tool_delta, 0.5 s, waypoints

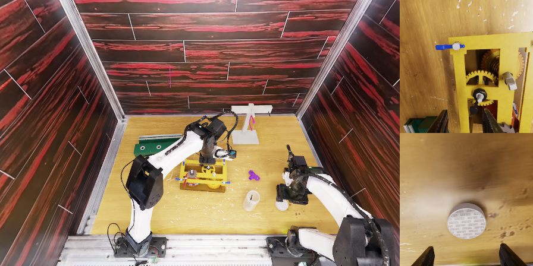R 369 822 291, 0 100 0, 99 0 -13, 68. L 44 737 446, 17 97 17, -14 19 -97, 33. Camera 885, -1 77 63, 100 1 0

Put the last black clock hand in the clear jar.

R500500500500500500501 L491515521478488516501
